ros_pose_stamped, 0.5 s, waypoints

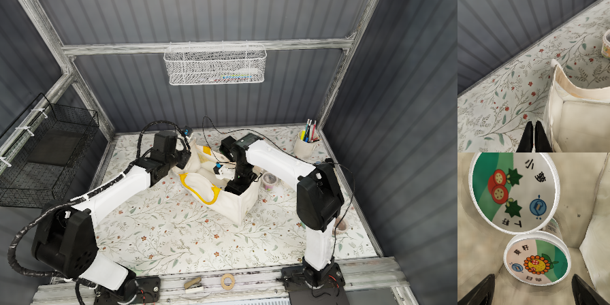R 267 -83 127, -12 8 -99, 79 -60 -14, 73. L 438 129 203, 81 -18 -56, -43 -83 -35, 5. Camera -115 -22 825, 64 -4 -76, -7 -100 -1
right_pose: {position: {x: 0.2675, y: -0.0831, z: 0.1274}, orientation: {x: -0.894, y: -0.442, z: 0.035, w: 0.063}}
right_gripper: {position: 0.0727}
left_pose: {position: {x: 0.4380, y: 0.1288, z: 0.2032}, orientation: {x: -0.837, y: 0.286, z: -0.464, w: 0.053}}
left_gripper: {position: 0.0054}

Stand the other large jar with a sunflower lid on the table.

right_pose: {position: {x: 0.2663, y: -0.0856, z: 0.1188}, orientation: {x: -0.897, y: -0.435, z: 0.052, w: 0.063}}
right_gripper: {position: 0.0737}
left_pose: {position: {x: 0.4380, y: 0.1288, z: 0.2033}, orientation: {x: -0.837, y: 0.280, z: -0.466, w: 0.054}}
left_gripper: {position: 0.0000}
